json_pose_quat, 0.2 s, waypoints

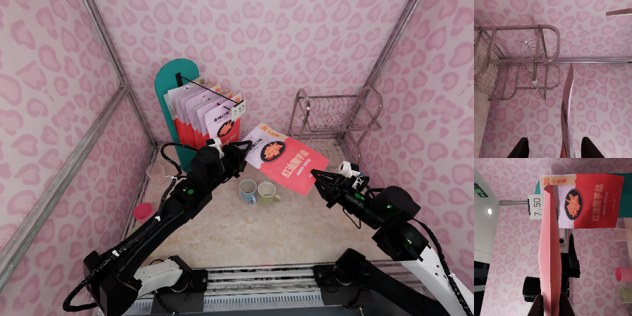R 188 -140 408, 70 71 11, 8 8 -99, 11. L 302 45 405, 74 -68 -6, 3 -5 100, 43. Camera -145 95 870, 66 -2 -75, -3 -100 0
{"right": {"position": [0.188, -0.140, 0.408], "rotation": [0.689, -0.618, 0.253, -0.282], "gripper": 0.011}, "left": {"position": [0.302, 0.045, 0.405], "rotation": [0.627, 0.667, 0.287, 0.281], "gripper": 0.043}}

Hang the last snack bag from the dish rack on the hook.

{"right": {"position": [0.188, -0.140, 0.407], "gripper": 0.005}, "left": {"position": [0.301, 0.043, 0.420], "rotation": [0.642, 0.655, 0.286, 0.278], "gripper": 0.036}}
